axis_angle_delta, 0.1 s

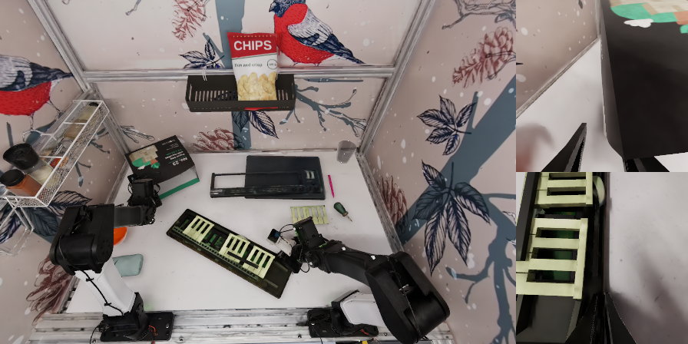R 206 -137 20, 26 53 -81, 87 -49 -4, 7. L 436 394 55, 66 44 -61, 54 -84 -2, 40. Camera -131 -52 874, 65 -1 -76, -2 -100 0

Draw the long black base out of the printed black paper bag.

right position: -0.9 0.6 1.6; rotation: 0.54 -0.28 0.79 17.6; gripper: 0.0
left position: -2.1 -1.6 3.4; rotation: 0.00 -1.00 -0.09 1.6; gripper: 3.9
